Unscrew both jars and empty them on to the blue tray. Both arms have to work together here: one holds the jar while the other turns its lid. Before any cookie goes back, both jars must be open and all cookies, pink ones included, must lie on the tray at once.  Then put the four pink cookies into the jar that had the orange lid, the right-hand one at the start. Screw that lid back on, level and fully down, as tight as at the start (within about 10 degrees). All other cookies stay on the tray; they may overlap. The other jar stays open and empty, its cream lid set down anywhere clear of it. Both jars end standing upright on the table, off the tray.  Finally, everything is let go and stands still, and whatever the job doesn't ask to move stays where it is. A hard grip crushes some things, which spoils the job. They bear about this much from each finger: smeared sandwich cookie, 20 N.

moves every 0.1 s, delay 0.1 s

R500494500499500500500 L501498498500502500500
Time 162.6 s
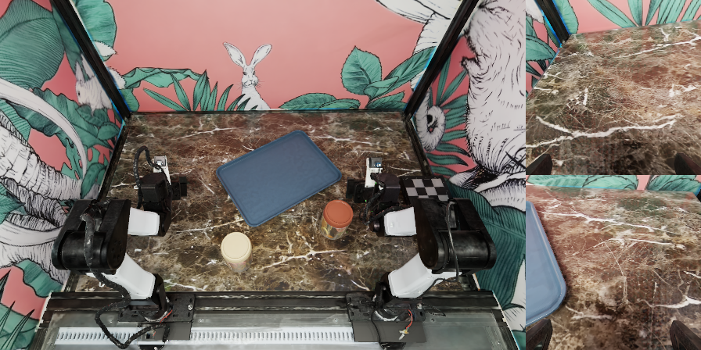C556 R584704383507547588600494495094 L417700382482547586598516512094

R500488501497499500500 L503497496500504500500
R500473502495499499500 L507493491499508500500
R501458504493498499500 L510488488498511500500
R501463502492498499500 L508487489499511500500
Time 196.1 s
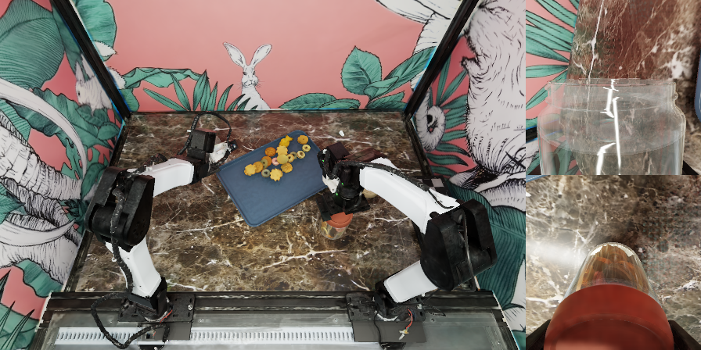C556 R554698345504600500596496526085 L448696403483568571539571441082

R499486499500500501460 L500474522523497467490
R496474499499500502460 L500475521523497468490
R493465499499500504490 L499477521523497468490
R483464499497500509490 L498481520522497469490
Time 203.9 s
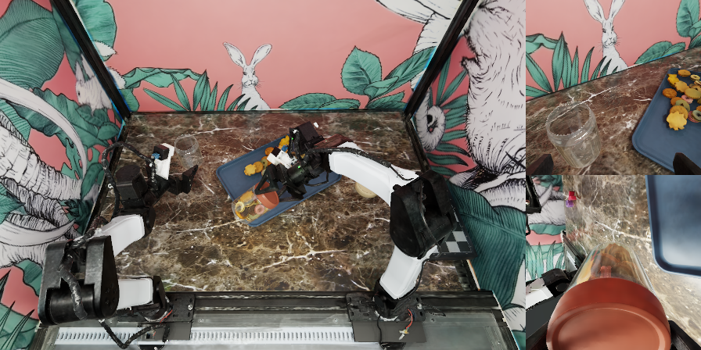C556 R499684352426565481563576516083 L439675377548528583586505449092

L526496461492521506500
L523493465493519506500
L525487464495520506500
L526486462495521506500
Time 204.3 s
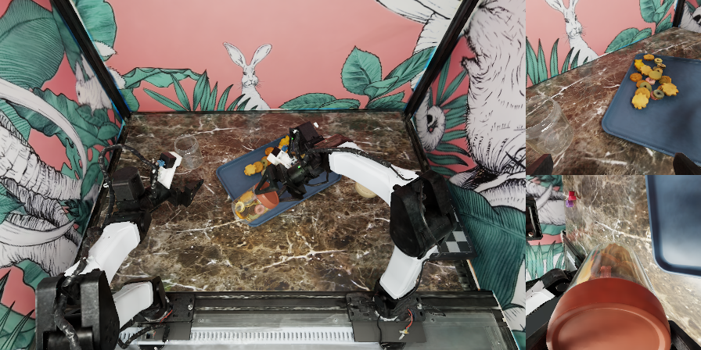C556 R499684352426565481563576516083 L445675367560537571576504435092

L525487464495520505500
L526486461495521505500
L529487457494523505500
L526488460496521505500
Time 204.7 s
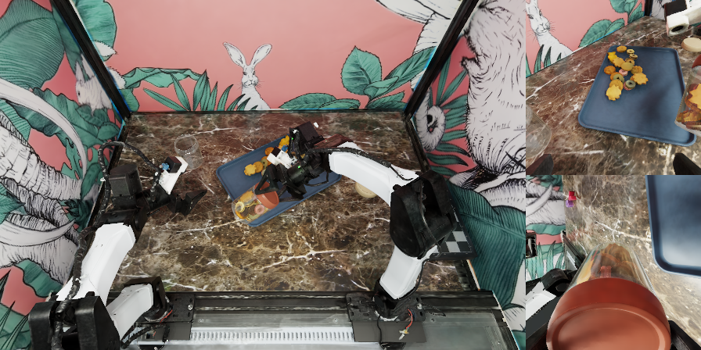C556 R499684352426565481563576516083 L451672358568544558564503423092

L530491461496522505500
L532496464495523505500
L529496470496520504500
L525498478497517503500
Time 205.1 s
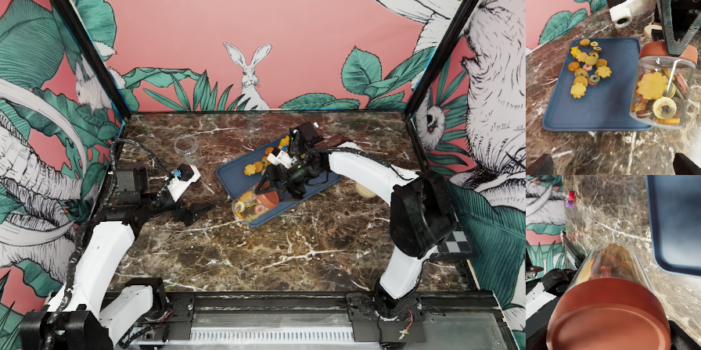C556 R499684352426565481563576516083 L459672349576552540547500412092

L522499484498514502500
L521499488499513502500
L518496492501511502500
L514493494502509501500
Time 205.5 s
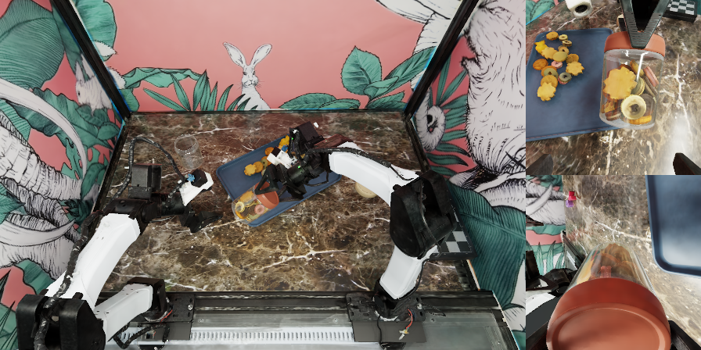C556 R499684352426565481563576516083 L466676344579556526535495406092

L512492496503508501500
L511493497503507501500
L511493497503506501500
L510493498503506501500
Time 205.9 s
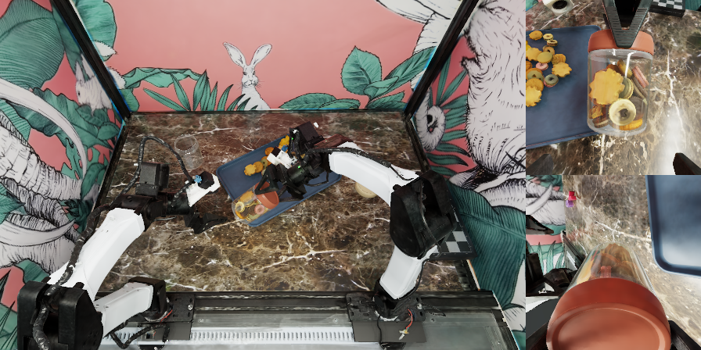C556 R499684352426565481563576516083 L469677343579558519528493404092

L509492499503506501500
L507491500504504500500
L505489500504503500500
L504488500505503500500
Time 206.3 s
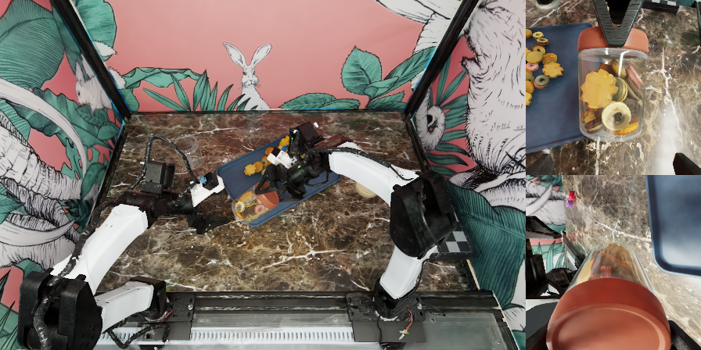C556 R499684352426565481563576516083 L471679343580559516525492404092

L503488500505502500500
L503488500505502500500
L503488500504502499500
L503489500504502499500
L502492499503501499500
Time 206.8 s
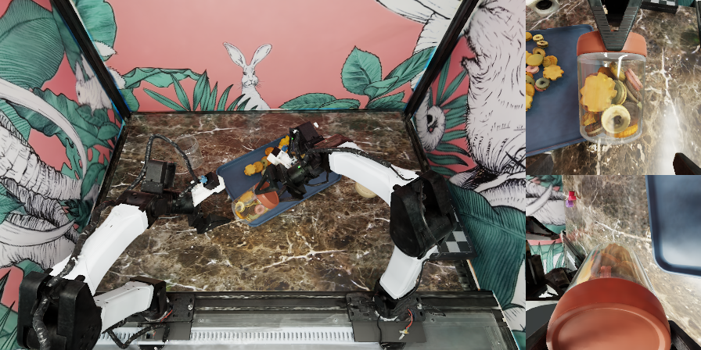C556 R499684352426565481563576516083 L471678343580559516524493403092

L501495498
L500498499
hold
hold
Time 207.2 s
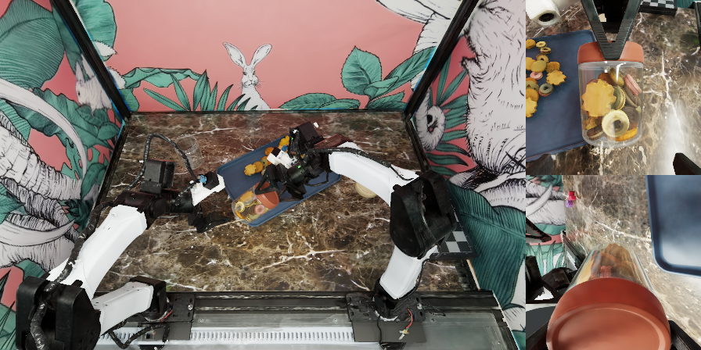C556 R499684352426565481563576516083 L472676343580558517523497403092

hold
L504503501
L508505503
L520512507
L528518512
L521518511
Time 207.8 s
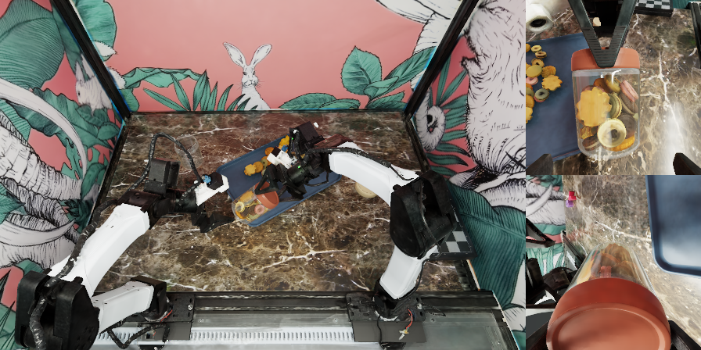C556 R499684352426565481563576516083 L476676343581557515520497402092

L518519513499496501500
L516516514500495500500
L518518513500495501500
L516517510500496500500
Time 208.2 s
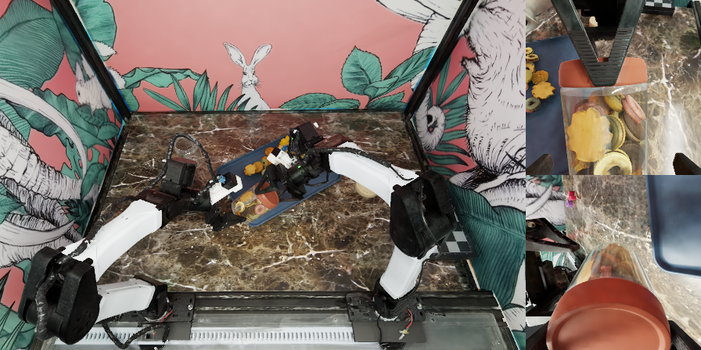C556 R499684352426565481563576516083 L482680345581557514519496402092

L512515510500495500500
L509513509500495500500
L508512507500496500500
L507512505499496500500
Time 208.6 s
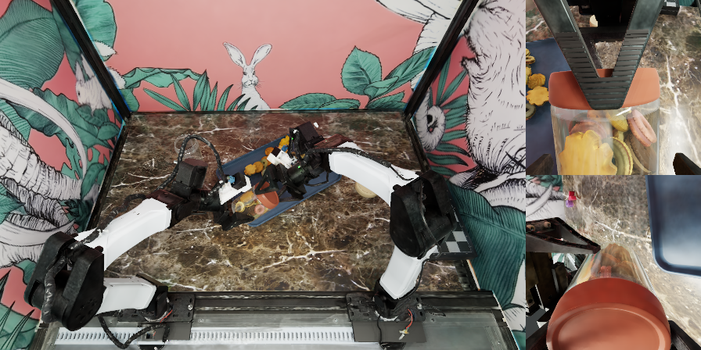C556 R499684352426565481563576516083 L487683347581557514520497402092

L506513505499497501500
L504512504499497501500
L504512504499497501500
L504510504499497500500
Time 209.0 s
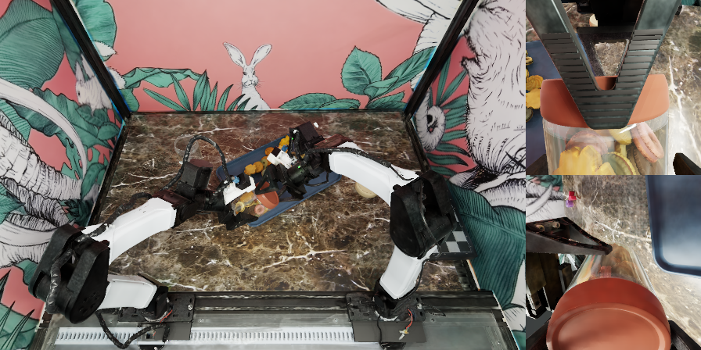C556 R499684352426565481563576516083 L490685348580558514520497402092

L503509503499497500500
L501508502499497500500
L499507502499497501500
L499508501499497501500
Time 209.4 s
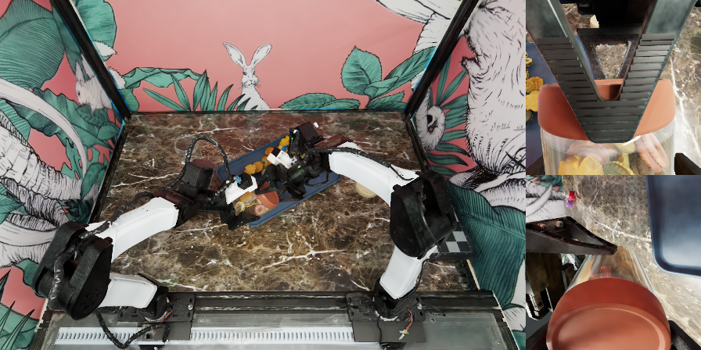C556 R499684352426565481563576516083 L491685348581557515520497402092

L499508501499497501500
L499508501499497501500
L499507501
L499506501
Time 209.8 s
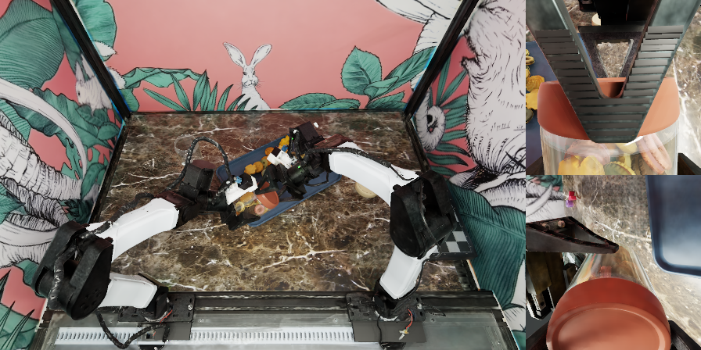C556 R499684352426565481563576516083 L491686348580558516522497402092

L499503500
hold
hold
hold
